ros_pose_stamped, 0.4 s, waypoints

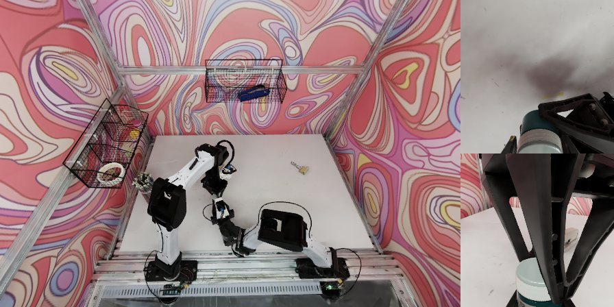R 261 125 83, 95 33 -2, 33 -95 2, 32. L 273 127 115, -24 -7 -97, -61 -77 20, 34. Camera -124 67 892, 64 -1 -77, -1 -100 0
right_pose: {position: {x: 0.2612, y: 0.1255, z: 0.0833}, orientation: {x: -0.702, y: -0.125, z: -0.693, w: 0.109}}
right_gripper: {position: 0.0324}
left_pose: {position: {x: 0.2734, y: 0.1272, z: 0.1148}, orientation: {x: 0.935, y: -0.332, z: -0.102, w: 0.073}}
left_gripper: {position: 0.0339}

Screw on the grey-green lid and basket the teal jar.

right_pose: {position: {x: 0.2605, y: 0.1273, z: 0.0842}, orientation: {x: -0.701, y: -0.127, z: -0.693, w: 0.114}}
right_gripper: {position: 0.0000}
left_pose: {position: {x: 0.2723, y: 0.1235, z: 0.1138}, orientation: {x: 0.802, y: -0.584, z: -0.076, w: 0.098}}
left_gripper: {position: 0.0222}
